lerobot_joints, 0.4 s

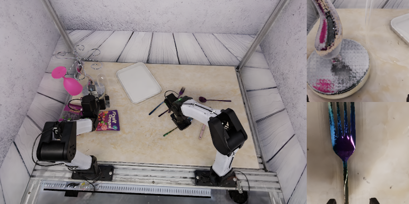R joints 36 107 69 -55 9 90, 271 -141 39, 6 -15 -99, -82 -57 4, 33. L joints 3 88 26 37 -8 0, 397 346 103, 89 17 -42, 16 -98 -6, 93. Camera -114 -2 927, 51 2 -86, 5 -100 0
{"right_j1.pos": 35.7, "right_j2.pos": 106.9, "right_j3.pos": 68.8, "right_j4.pos": -55.1, "right_j5.pos": 8.8, "right_j6.pos": 90.2, "right_grip.pos": 35, "left_j1.pos": 2.6, "left_j2.pos": 88.2, "left_j3.pos": 26.4, "left_j4.pos": 36.7, "left_j5.pos": -7.7, "left_j6.pos": 0.1, "left_grip.pos": 99}

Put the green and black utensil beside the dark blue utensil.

{"right_j1.pos": 35.5, "right_j2.pos": 107.9, "right_j3.pos": 65.8, "right_j4.pos": -49.0, "right_j5.pos": 11.6, "right_j6.pos": 89.2, "right_grip.pos": 35, "left_j1.pos": 2.6, "left_j2.pos": 88.2, "left_j3.pos": 26.4, "left_j4.pos": 36.7, "left_j5.pos": -7.7, "left_j6.pos": 0.1, "left_grip.pos": 99}
